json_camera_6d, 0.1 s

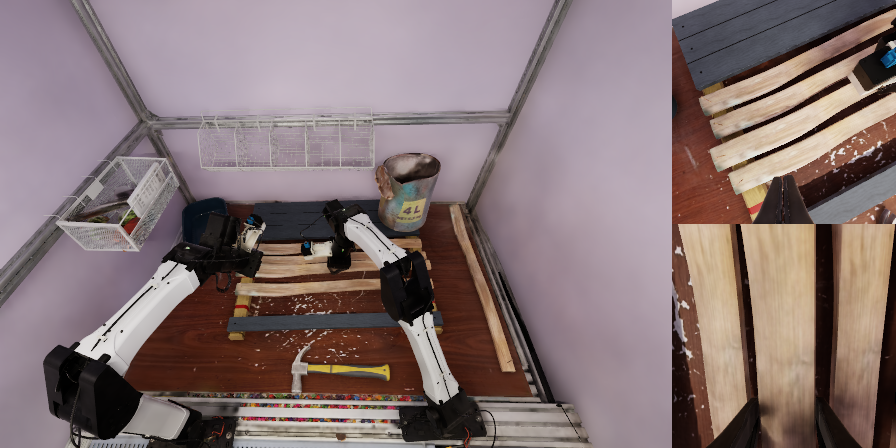R -7 136 941, -22 66 72, -3 -74 67, 35. L -219 97 806, 25 12 96, 91 30 -27, 0. Camera 878, -2 -65 -76
{"right": {"position": [-0.007, 0.136, 0.941], "rotation": [-0.976, -0.126, -0.180, -0.027, -0.744, 0.667], "gripper": 0.035}, "left": {"position": [-0.219, 0.097, 0.806], "rotation": [0.320, -0.947, 0.033, 0.915, 0.300, -0.271], "gripper": 0.000}}

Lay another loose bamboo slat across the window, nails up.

{"right": {"position": [-0.007, 0.141, 0.948], "rotation": [-0.977, -0.127, -0.172, -0.022, -0.741, 0.671], "gripper": 0.000}, "left": {"position": [-0.219, 0.097, 0.806], "rotation": [0.321, -0.947, 0.033, 0.915, 0.300, -0.271], "gripper": 0.000}}
